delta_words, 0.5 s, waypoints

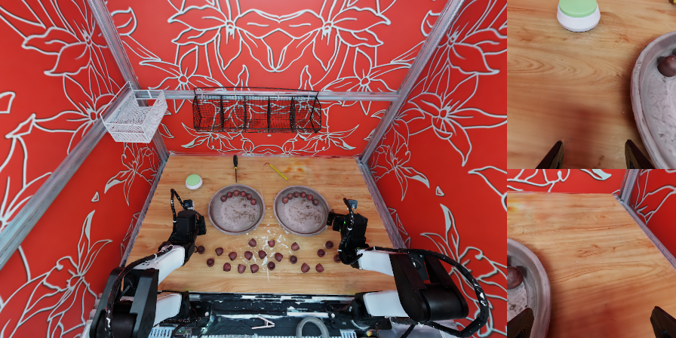R 399 785 442, 29 40 87, 96 -11 -27, 97. L -244 806 424, -10 62 78, 99 -4 15, 53. Camera 861, 0 75 66, 100 -1 0

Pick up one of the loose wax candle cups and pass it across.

L right 23 up 43 near 66 tipnear 9 cw 1 tipright 3 close 6
